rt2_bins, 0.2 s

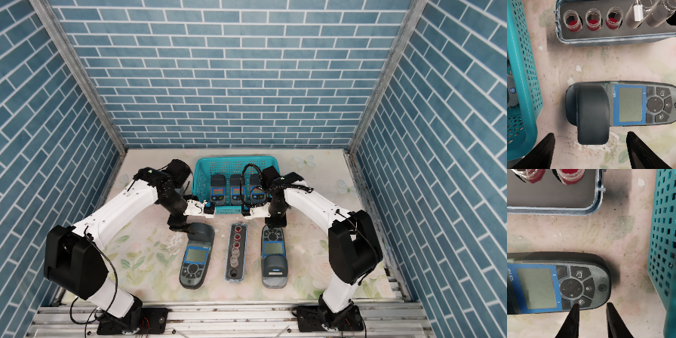R 283 -131 100, 3 14 -99, 100 -2 3, 26. L 262 129 148, -4 -35 -94, -99 12 -1, 71. Camera -131 -52 890, 64 -2 -76, -2 -100 1

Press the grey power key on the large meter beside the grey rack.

0 127 127 114 126 131 129 226 128 128 128 128 128 128 62
